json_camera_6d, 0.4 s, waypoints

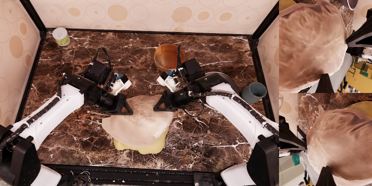R 65 56 745, -73 38 56, 64 13 75, 2. L -37 71 742, 72 43 54, 63 -10 -77, 1. Camera 866, 0 -42 -91
{"right": {"position": [0.065, 0.056, 0.745], "rotation": [-0.217, -0.913, 0.344, 0.643, 0.132, 0.755], "gripper": 0.002}, "left": {"position": [-0.037, 0.071, 0.742], "rotation": [0.284, -0.895, 0.343, 0.629, -0.097, -0.772], "gripper": 0.001}}

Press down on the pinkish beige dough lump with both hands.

{"right": {"position": [0.123, 0.020, 0.717], "rotation": [-0.065, -0.933, 0.355, 0.665, 0.224, 0.712], "gripper": 0.042}, "left": {"position": [-0.095, 0.026, 0.718], "rotation": [0.115, -0.928, 0.355, 0.661, -0.195, -0.725], "gripper": 0.016}}
